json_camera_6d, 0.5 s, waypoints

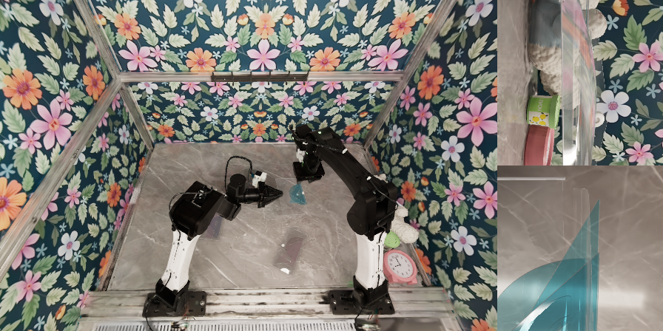R 213 60 880, 0 58 82, 99 -9 6, 41. L 124 114 910, 99 -3 11, 7 -66 -75, 9. Camera 902, -1 -62 -78
{"right": {"position": [0.213, 0.060, 0.880], "rotation": [-0.114, -0.811, 0.573, 0.993, -0.095, 0.064], "gripper": 0.041}, "left": {"position": [0.124, 0.114, 0.910], "rotation": [-0.098, -0.751, 0.653, 0.065, -0.659, -0.749], "gripper": 0.009}}

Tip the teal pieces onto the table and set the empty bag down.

{"right": {"position": [0.213, 0.060, 0.880], "rotation": [-0.114, -0.813, 0.571, 0.993, -0.095, 0.063], "gripper": 0.040}, "left": {"position": [0.138, 0.104, 0.917], "rotation": [-0.123, -0.757, 0.642, 0.013, -0.648, -0.761], "gripper": 0.003}}
